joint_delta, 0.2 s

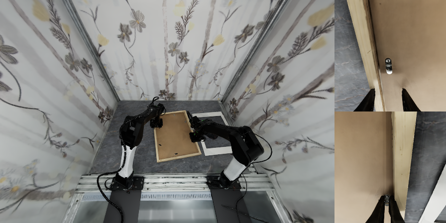R joints 25 103 62 -48 -3 18, 275 -164 23, -2 5 -100, 12 -99 -5, 8. L joints -23 127 100 -64 0 -30, 393 141 34, 0 3 -100, 10 -99 -3, 40. Camera -55 61 802, 63 -1 -77, -1 -100 1

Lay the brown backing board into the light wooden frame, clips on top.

R498504497500514498492 L496446432506519501505
